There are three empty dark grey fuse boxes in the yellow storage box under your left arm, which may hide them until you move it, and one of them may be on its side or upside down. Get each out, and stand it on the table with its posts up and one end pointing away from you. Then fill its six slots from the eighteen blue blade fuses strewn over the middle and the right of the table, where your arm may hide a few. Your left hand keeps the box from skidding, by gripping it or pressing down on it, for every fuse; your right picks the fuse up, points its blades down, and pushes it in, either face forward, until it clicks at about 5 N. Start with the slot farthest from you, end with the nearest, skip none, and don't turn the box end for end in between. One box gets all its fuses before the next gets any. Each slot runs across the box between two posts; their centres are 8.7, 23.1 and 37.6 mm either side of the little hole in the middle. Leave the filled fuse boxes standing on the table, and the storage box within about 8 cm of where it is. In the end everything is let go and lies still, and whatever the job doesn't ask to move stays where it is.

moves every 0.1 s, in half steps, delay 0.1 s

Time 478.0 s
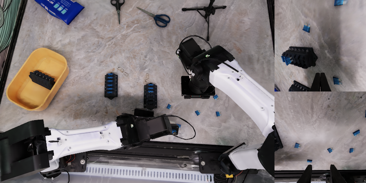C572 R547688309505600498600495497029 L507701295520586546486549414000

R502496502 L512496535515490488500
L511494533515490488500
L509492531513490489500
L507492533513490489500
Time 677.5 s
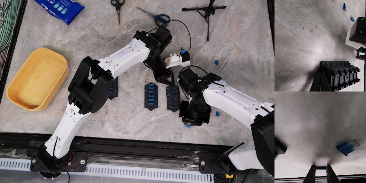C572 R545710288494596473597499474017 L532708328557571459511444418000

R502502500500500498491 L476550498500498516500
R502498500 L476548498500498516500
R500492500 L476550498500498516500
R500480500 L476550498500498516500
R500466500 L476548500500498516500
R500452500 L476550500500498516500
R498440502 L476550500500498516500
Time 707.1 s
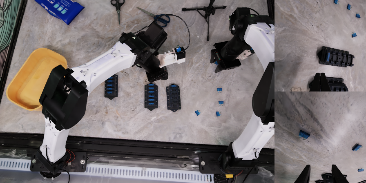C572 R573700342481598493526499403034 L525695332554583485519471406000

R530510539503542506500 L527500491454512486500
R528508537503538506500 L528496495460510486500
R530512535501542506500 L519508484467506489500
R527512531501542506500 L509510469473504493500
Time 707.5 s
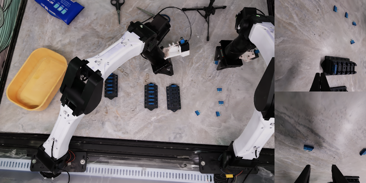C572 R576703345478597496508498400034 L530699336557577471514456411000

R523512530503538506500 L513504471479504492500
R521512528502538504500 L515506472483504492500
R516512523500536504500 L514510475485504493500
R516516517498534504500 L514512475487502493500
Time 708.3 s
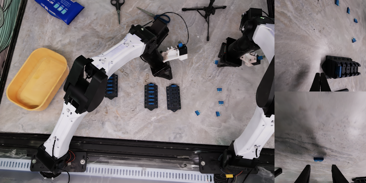C572 R579706350475597503479498402034 L529704334557575466514451414000

R510510501498514502500 L514496475489502493500
R508504503498510502500 L514490479491502493500
R508502503500506502500 L514488479491502493500
R508502503 L512486479489502493500
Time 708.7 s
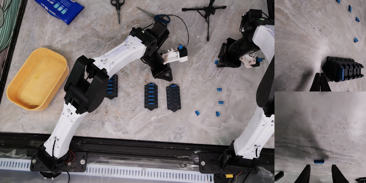C572 R579707350474597504475497403035 L530706333557575466513450414000

R510502503 L512484479489502493500
R508502501 L512484479489502495500
R506502501 L512484479489502495500
L510486481491502495500
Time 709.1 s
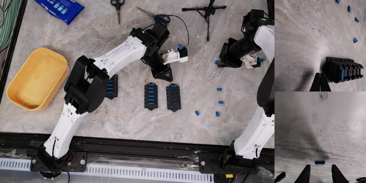C572 R581707350474596504473497404035 L530706332557574465513450415000

L507488487494502497500
L503490494
L500494498
L500496502
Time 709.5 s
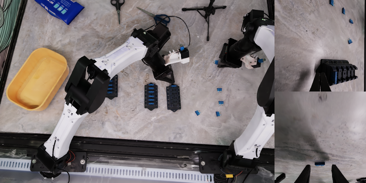C572 R581708350474596504473497404035 L532705330559572462511447416000

hold
hold
hold
L498504502
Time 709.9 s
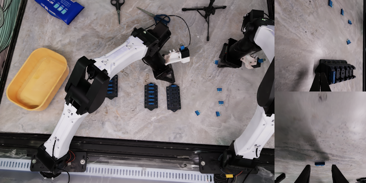C572 R581708350474596504473497404035 L532704330559571462511446416000

L498504502
L498504502
L498504502
L498504502
L498504502
L498504500
L498504500
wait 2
R498502500 L500502498
L502502496500500498500
R498506500 L503504494
R496510500 L505504491498502498500
R496514500 L507502489
R496516500 L511502489496502496500
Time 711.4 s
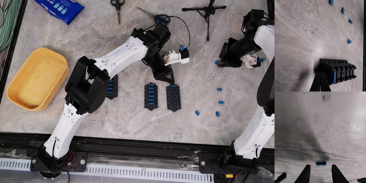C572 R581708351474596505473497404035 L531705330558571461511446417000

R496516496 L511504489
R495514494 L509508489
R495512492 L509508491
R495512490 L507510489496502498500
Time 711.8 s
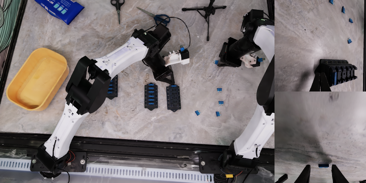C572 R581708352474596506473499404035 L532706329558571461511445417000

R493512489 L505512487494502499500
R495512488 L505514487494502499500
R495508490 L505512489494502499500
R498504496 L505508489494502499500
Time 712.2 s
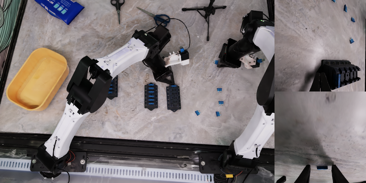C572 R581709351474596505473498404035 L532708329558571460511445417000

L507504489
L505504491
L503504492
L503504492
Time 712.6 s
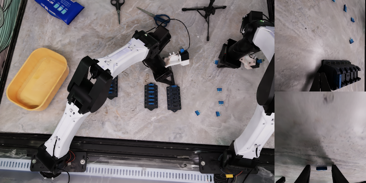C572 R581710351474596505473497404035 L532708329558570459511444418000

L503504492
L503504492
L497512494498500504500
L494522497501500508500
L492520499501500508500
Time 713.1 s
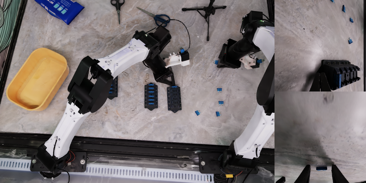C572 R581710351474596505473497404035 L532708328558570458510443419000

L488528499501498510500
L484532500501498512500
L482538500501498514500
L480540500501498514500
L478544502502498516500
L474550503502498518500
L474552503502498520500
L474552501502498520500
L474550501502498518500
L474550501502498518500
L474552501502498518500
L474550501502498518500
L474552501502498518500
L474552501502498518500
L474552501502498518500
L488504505505498506500
L505456508507500493500
L501450512511500491500
L499444514513500491500
L496424522517500486500
L493404529523500484500
L492406525521500486500
L494418519517500488500
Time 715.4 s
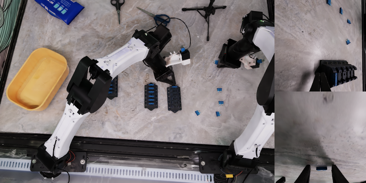C572 R581710351474596505473497404035 L533704329560569460508445417000

L495454511510500495500
L497480506506500499500
L499488506506500501500
L500494504
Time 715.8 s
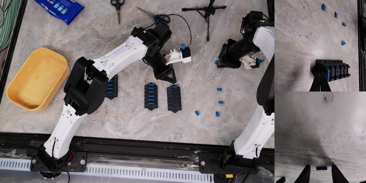C572 R581710351474596505473497404035 L533701329560569460507446416000

L499500506504498504500
L501506506
L500512504
L502512504502498504500
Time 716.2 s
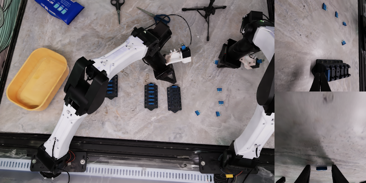C572 R581710351474596505473497404035 L533701329560570460508446416000

L502514502
L500516502503498506500
L501510506
L499506506
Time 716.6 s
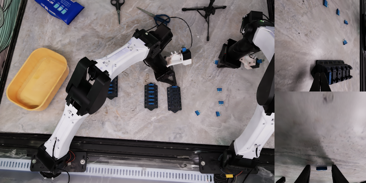C572 R581710351474596505473497404035 L533704327558570459509444417000

L499500510506498501500
L499496512508498499500
L501494512508498499500
L499494510506498499500
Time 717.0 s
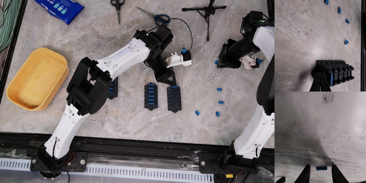C572 R581710351474596505473497404035 L533705327558571459509444417000

L499494508
L499494506
L498492504
L498492502
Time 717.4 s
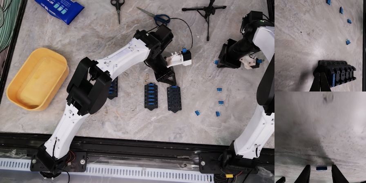C572 R581710351474596505473497404035 L533705328558572460510446417000

L498492502
L500490502
L500490502
L500490502
L500490502
L502490500
L502490500
L502490500
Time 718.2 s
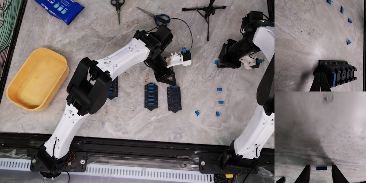C572 R581710351474596505472497404035 L533705328557572461510446417000

L500494500
hold
hold
hold
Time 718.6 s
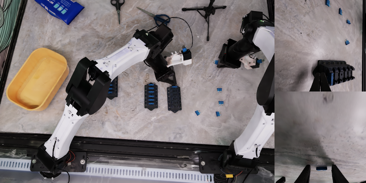C572 R581710351474596505472497404035 L533704328558572461510446416000

hold
L502504498
L504504498498502498500
L504510496
L504514496
L504520496496502500500
L501522494
L501526494494502503500
L501530494494502503500
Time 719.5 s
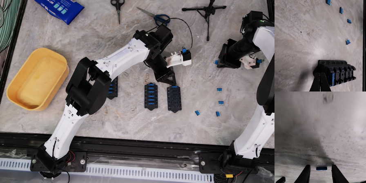C572 R581710351474596505472497404035 L533705328558572461510446416000

L501530494492502503500
L504530496494502503500
L504528496494502503500
L504528496494502503500
L504530496494502503500
L504528496494502503500
L497536494494500505500
L491534495495500507500
L492522497
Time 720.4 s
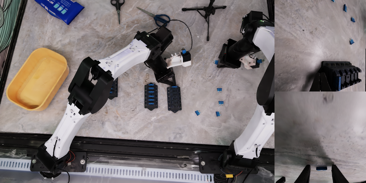C572 R581710351474596505472497404035 L533708328557572460511445417000

L488528497499500508500
L486532497499500510500
L482538498499500512500
L482540500499500514500
L478544498500500516500
L476550498500498516500
L474552501500498518500
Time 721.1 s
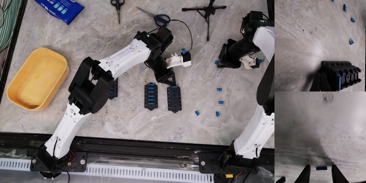C572 R581710351474596505472497404035 L533708328557572460511445417000

L474552499500498518500
L474552499500498518500
L474552499500498518500
L474552499500498516500
L474552499500498516500
L476550498500500516500
L476550498500500518500
L476550498500500518500
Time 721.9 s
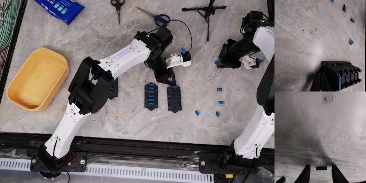C572 R581710351474596505472497404035 L533708328557571459510445417000

R500496498 L476550498500500518500
R500492498 L476550498502500518500
R498488498 L476550498502500518500
R498484498 L476550498502500518500
R498486498 L476550498502500518500
R496486498 L476550498502500518500
R496488498 L476550498502500518500
R496488498 L476550498502500518500
R496490498 L476550498502500518500
R496494498 L476550498502500518500
R496498498 L476550498500500518500
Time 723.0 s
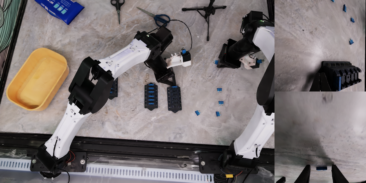C572 R581710351474596505472497404035 L533708328557571459511444418000

R496500498 L476550498500500518500
R496502498 L476550498502500518500
R496502498 L476550498502500516500
R496502498 L476550498502500516500
R496502498 L476550498502500516500
R496502498 L476550498502500516500
R496502498 L476550498502500516500
R496502498 L476550498502500516500
R496502498 L476550498502500516500
R496502498 L476550498502500516500
R496502498 L476550498502500516500
R496502498500498498473 L476550498502500516500
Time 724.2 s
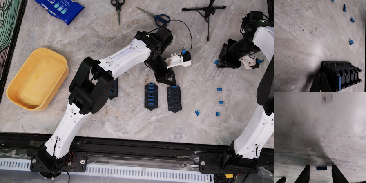C572 R581710351474596505472497404035 L533708328557571459511444418000

R496502498500498498473 L476550498502500516500
R495502494498498500486 L476550498502500516500
R495502492498498500491 L476550498502500516500
R493502493498498500491 L476550498502500516500
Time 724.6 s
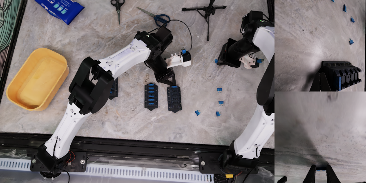C572 R581710352474596506472498404017 L533708328557571459511444418000

R495502492498498500491 L476550498502500516500
R493496493500494498490 L476550498502500516500
R493492493501492494490 L476550498502500516500
R491478489509482485490 L476550498502500516500
R489464487514474479490 L476550498502500516500
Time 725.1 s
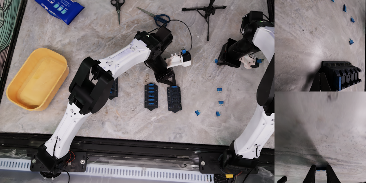C572 R581710352475596507472499404017 L533708328557571459511444418000

R486452483519464470490 L476550498502500516500
R491438489525462465490 L476550498502500516500
R495426494532460463490 L476550498502500516500
R496420500538460462490 L476550498502500516500
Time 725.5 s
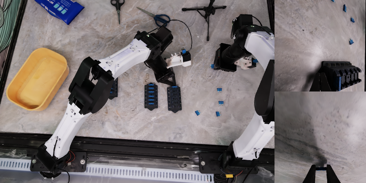C572 R576708345484599506488504401017 L533708328557571459511444418000

R490422499540460462490 L476550498502500516500
R486426497540462462490 L476550498502500516500
R481430496538462462490 L476550498502500516500
R480430496540462462490 L476550498502500516500
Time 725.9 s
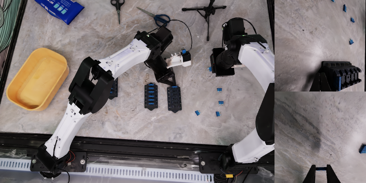C572 R571701340497599516511516402017 L533708328557571459511444418000

R477432494540462462490 L476550498502500516500
R475434490540464462490 L476550498502500516500
R471434491543464464490 L476550498502500516500
R469436491543466464490 L476550498502500516500
